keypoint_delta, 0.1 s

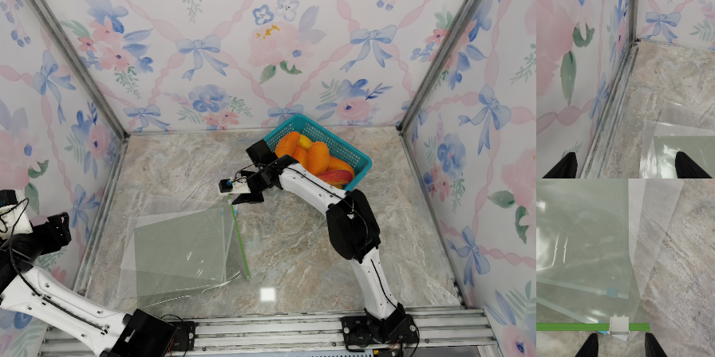R -113 815 464, -71 70 -4, -27 -22 94, 33. L -504 599 279, -23 53 81, 96 -1 28, 75. Camera 918, -1 84 55, 100 1 0

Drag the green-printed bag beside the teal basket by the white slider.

R491512500504502495501500504 L500500500496500499504500501
